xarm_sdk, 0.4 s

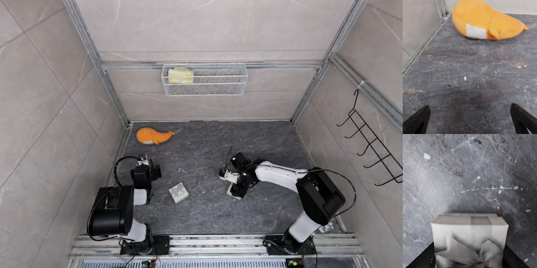R 245 -110 38, 7 17 -98, 90 -43 -1, 74. L 349 358 66, 83 24 -51, 25 -97 -4, 95. Camera -122 67 901, 64 0 -76, 0 -100 0
right.set_servo_cartesian([245.1, -109.7, 37.6, -179.2, -10.6, 64.4])
right.set_gripper_position(663)
left.set_servo_cartesian([349.3, 358.2, 65.6, -175.0, -59.5, 10.1])
left.set_gripper_position(850)

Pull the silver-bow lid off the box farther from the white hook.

right.set_servo_cartesian([245.3, -109.6, 37.6, -179.2, -10.6, 64.3])
right.set_gripper_position(604)
